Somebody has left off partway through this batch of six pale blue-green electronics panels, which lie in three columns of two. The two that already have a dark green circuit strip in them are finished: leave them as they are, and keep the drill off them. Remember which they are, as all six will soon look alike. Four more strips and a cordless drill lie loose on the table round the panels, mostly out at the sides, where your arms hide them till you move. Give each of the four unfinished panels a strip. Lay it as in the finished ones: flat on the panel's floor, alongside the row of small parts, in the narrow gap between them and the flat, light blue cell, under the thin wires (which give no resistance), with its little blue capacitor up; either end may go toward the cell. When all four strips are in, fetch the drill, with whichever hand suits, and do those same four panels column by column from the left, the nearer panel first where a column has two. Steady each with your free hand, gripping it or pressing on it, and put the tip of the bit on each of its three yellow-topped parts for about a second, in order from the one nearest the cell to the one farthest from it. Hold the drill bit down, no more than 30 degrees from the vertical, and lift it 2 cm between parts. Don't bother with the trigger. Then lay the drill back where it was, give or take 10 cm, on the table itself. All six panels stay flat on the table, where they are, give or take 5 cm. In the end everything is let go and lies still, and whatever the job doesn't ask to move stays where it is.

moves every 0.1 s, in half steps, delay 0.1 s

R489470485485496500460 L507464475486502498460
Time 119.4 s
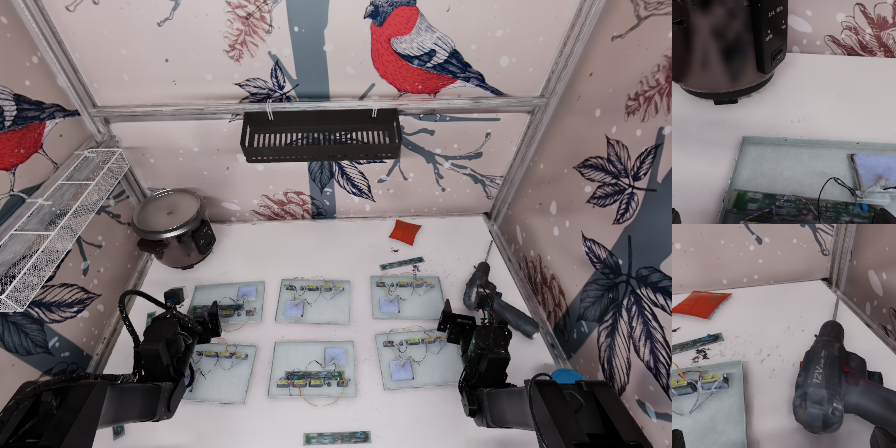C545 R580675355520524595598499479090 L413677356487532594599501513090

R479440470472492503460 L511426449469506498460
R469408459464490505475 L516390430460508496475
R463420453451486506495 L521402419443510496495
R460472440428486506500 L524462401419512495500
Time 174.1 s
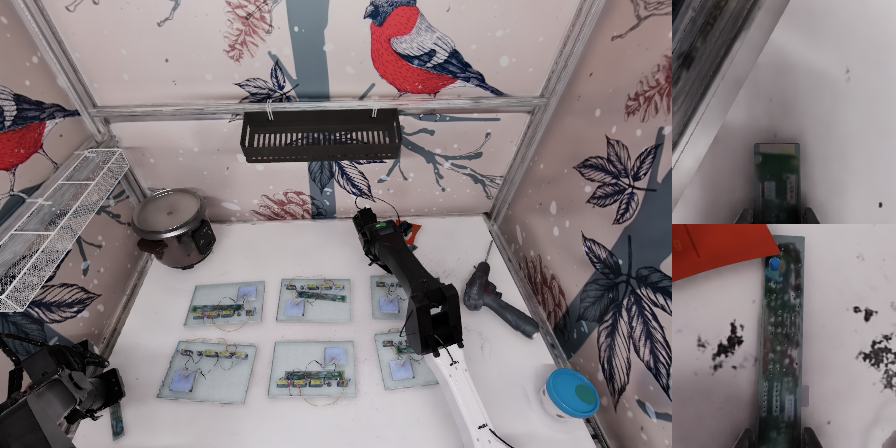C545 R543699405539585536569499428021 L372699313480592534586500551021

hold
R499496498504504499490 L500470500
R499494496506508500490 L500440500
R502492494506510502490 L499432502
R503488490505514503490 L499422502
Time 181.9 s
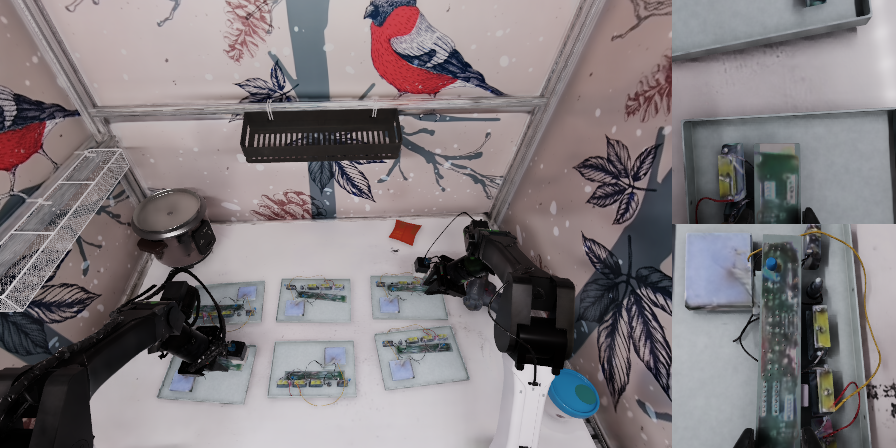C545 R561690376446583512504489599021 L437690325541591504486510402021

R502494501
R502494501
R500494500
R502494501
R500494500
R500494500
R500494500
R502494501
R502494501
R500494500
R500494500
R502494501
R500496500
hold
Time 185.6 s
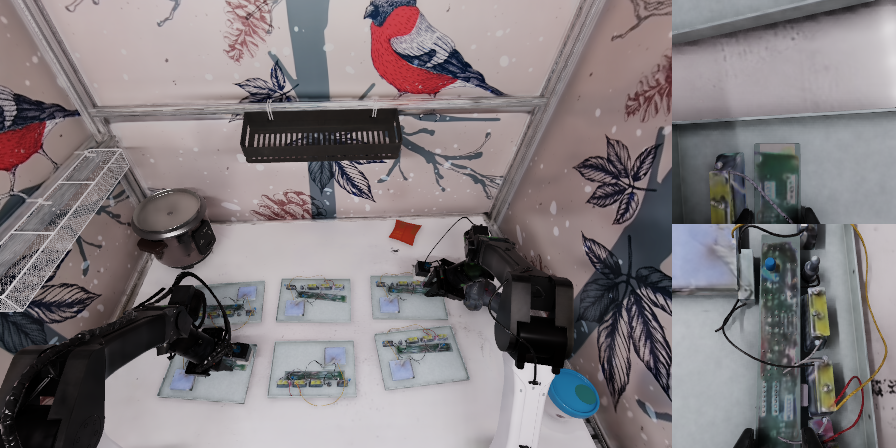C545 R563697378446583514506487599021 L437697328540591505485512402021

R500506500 L500508492
R502504501 L500508492
R502504501 L500508492
R502504501 L500508492
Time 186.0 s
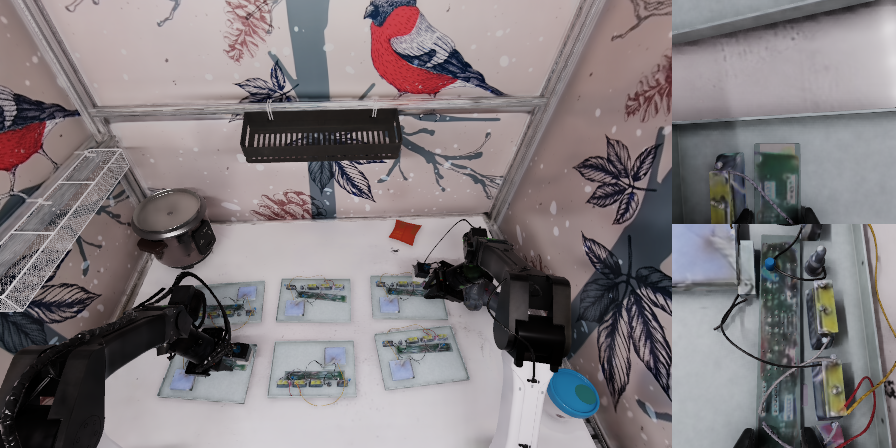C545 R563697378446583514507488599021 L437697328541591505485512402021

R502504501 L500508492
R502504501 L500508492
R502504501 L500508492
R502504501 L500508492
R502504501 L500508494
R502504501 L500508492
R502504501 L500508492
R502504501 L500508492
R502504501 L500508492
R502504501 L500508492
R502504501 L500508492
R502504501 L500508492
L500508492
R501502498500500500514 L500508494498502501514
R500502494500500500507 L501508496498502501506
R500468494500500500505 L501472496
R499434489 L499438498
R498400491 L501404498
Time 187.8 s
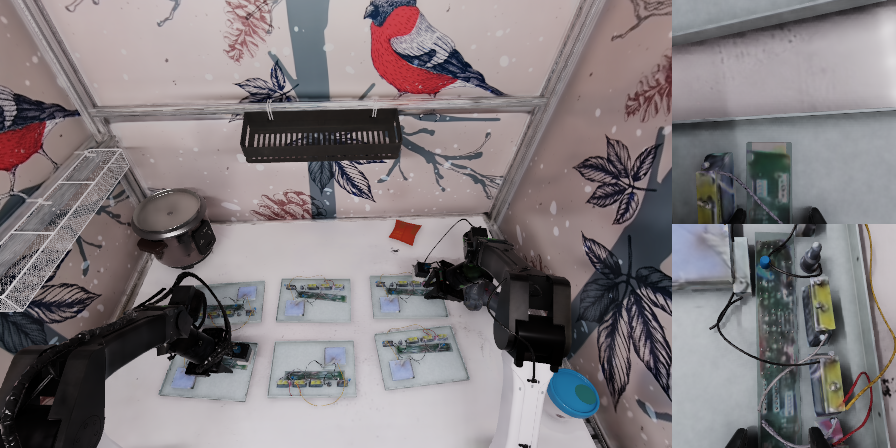C545 R563697378447584514507488599028 L437696327540591503485510402027

R496368493 L500378500
R492384490502498507500 L501408490
R490408483502498507500 L499448479494502500500
R510426470496512501500 L501482473490502499500
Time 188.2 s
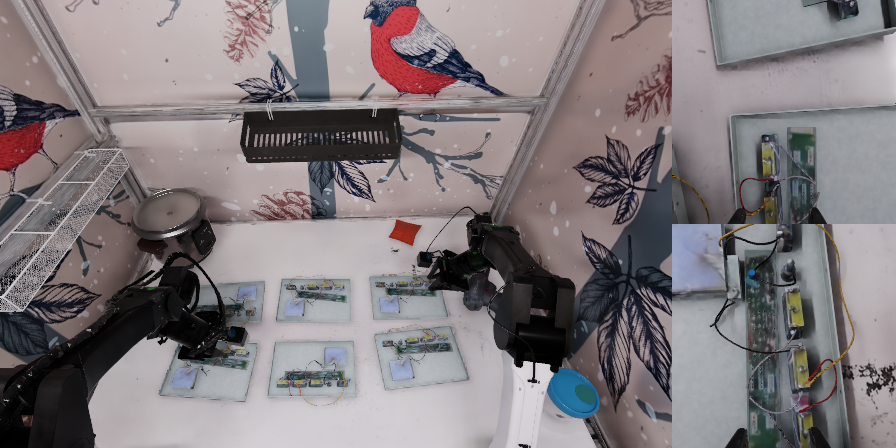C545 R564688379449585513507489599028 L437682330540591507485514402027

R534424465493524494500 L501488482494502500500
R553418462490534489500 L501486488501486498500
R566416459489542485500 L503486488507470496500
R567422458488544484500 L504486486512456495500
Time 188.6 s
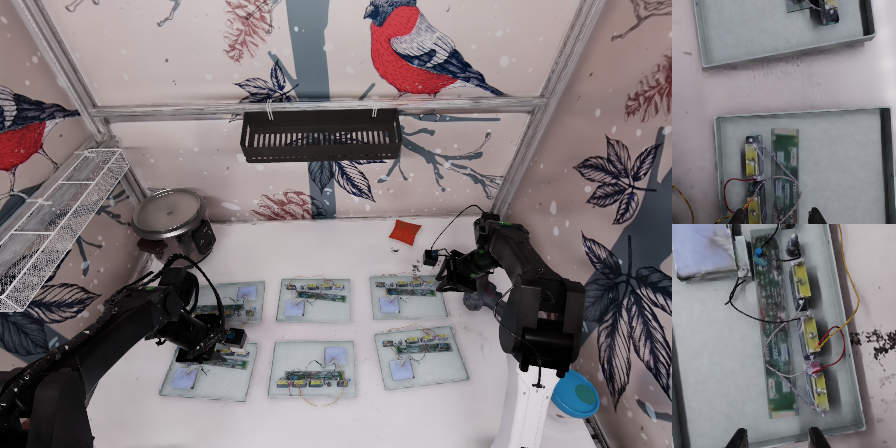C545 R572684376457589514519493598028 L437682327540591506489511401027

R564430455486544484500 L506486491514450493500
R562434454484544483500 L505486503516446494500
R562434452484544483500 L504490507516442494500
R562430452486544484500 L502490509516440494500
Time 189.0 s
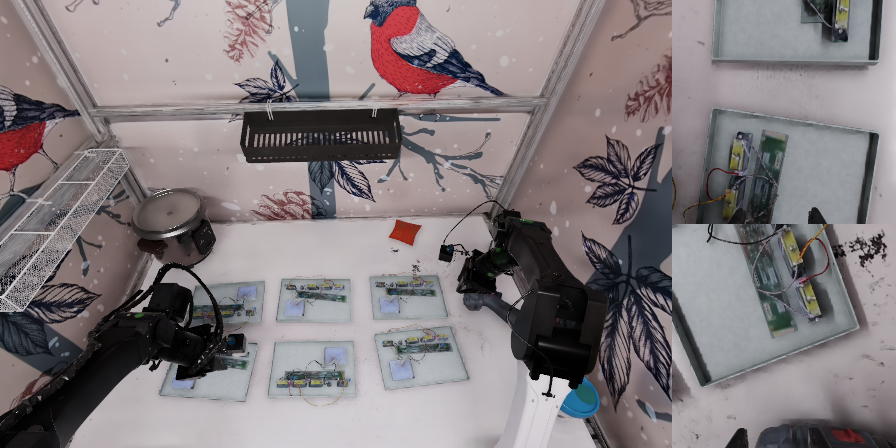C545 R584682371470595513539500592028 L439681323539590520512517402027

R565424457488544482500 L501488511518440494500
R566420459490544481500 L500486515518438494500
R568422460493544480500 L498486516520438493500
R566448461494540482500 L496486515519438492500
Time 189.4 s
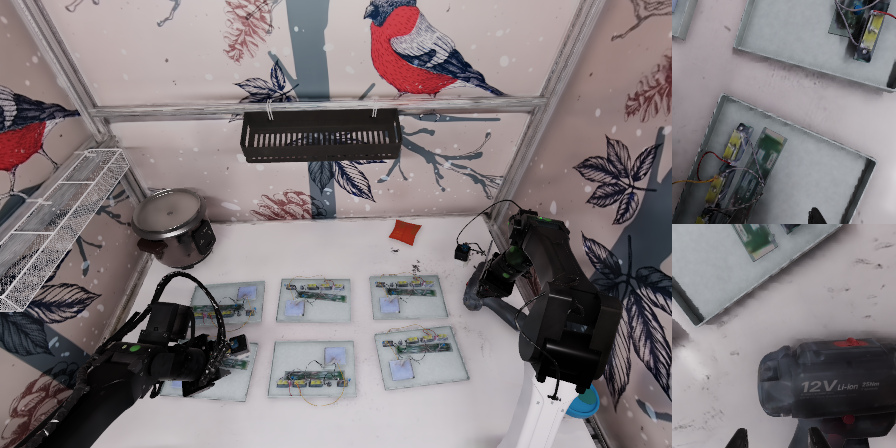C545 R596679366484598508558503581028 L440681320533588535537522410027

R567470466495534486500 L494486515519438492500
R548474475498524491500 L493484519516450494500
R536494482503514497500 L491486518516452494500
R523512492504506499500 L491486518516454496500
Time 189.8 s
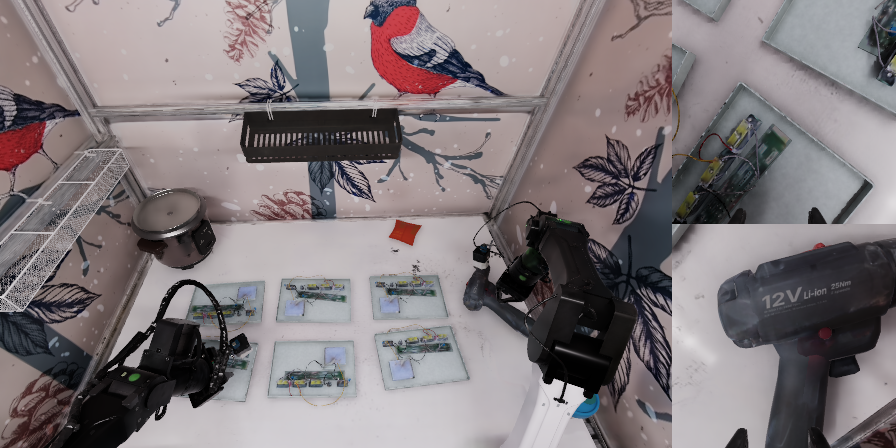C545 R607680362493600506570501572028 L440681319525586545556525421027

R518522494505502503500 L494486515518458496500
R512508501507500504500 L493484519516466496500
R505498503507500504500 L491484518518458494500
R495488503507498504500 L492484514520452495500
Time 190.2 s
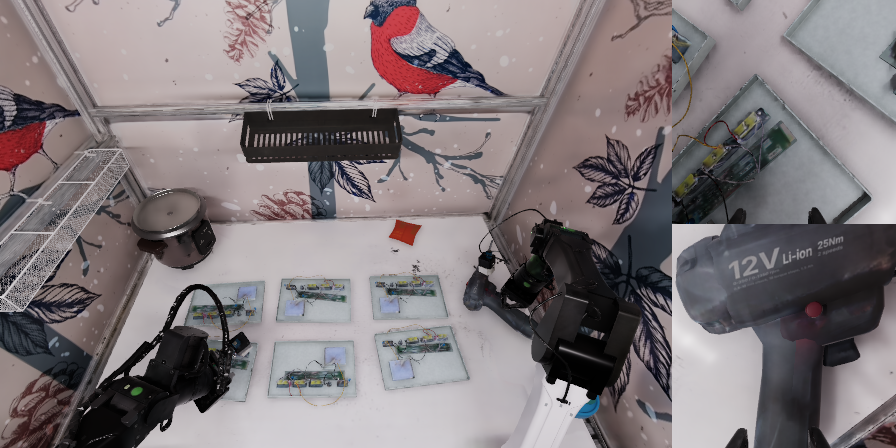C545 R610685362494600506571500570028 L441681319519584551568527431027

R490486499505496505500 L496482509522444493500
R488484499505496505500 L491478510525436492500
R488482497505496505500 L486478513525432490500
R488484497505498505500 L482480512527430491500
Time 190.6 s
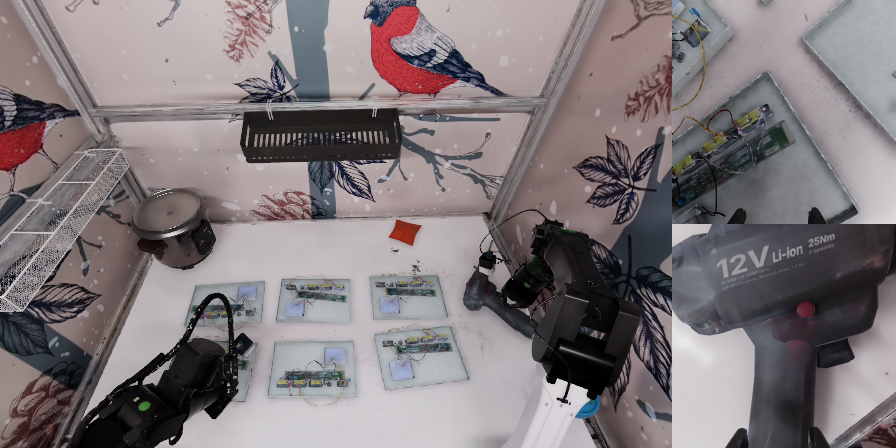C545 R610685362494600506571500571028 L443680317508581558580530448027

R490482499505498505500 L479482511525428492500
R491480502505500503500 L478484507525428492500
R495478503 L478482507525426492500
R498480501 L481472508529428491500
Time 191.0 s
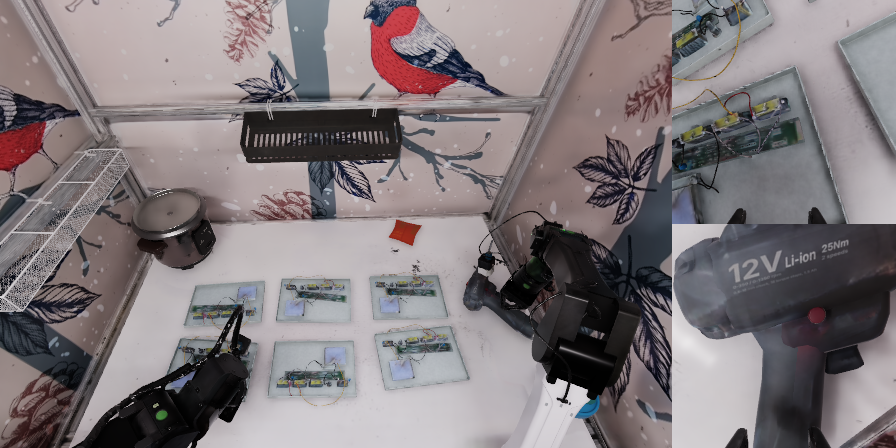C545 R609685362492599506570501571028 L443682315491578562591532473027

R498482499 L485462511532428490500
R500490500 L485462509534428490500
L484466504532430490500
L484470500531432492500
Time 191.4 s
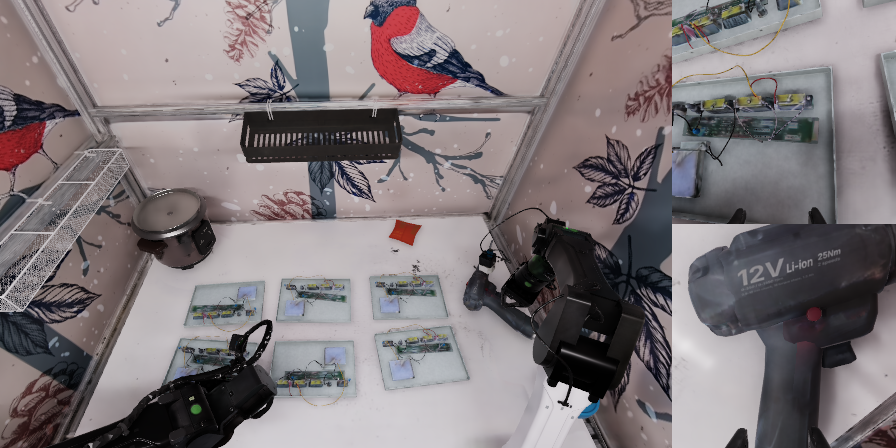C545 R609683362492599508570500571028 L444681314474573563595531503027

L481470503527448493500
L482472506524466496500
L481474508519480497500
L487476509515490500500
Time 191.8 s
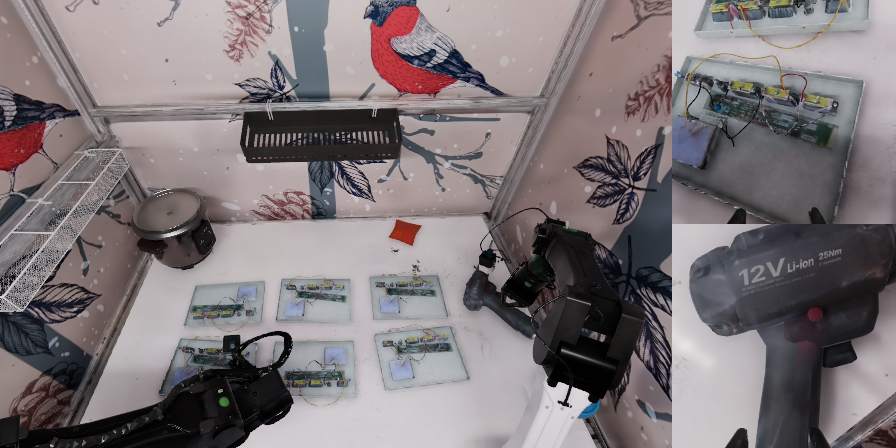C545 R609683362492599508570500571028 L442680313464570561593527523027

L491478510514494502500
L493478511512496503500
L496480509510496503500
L498484508508498502500
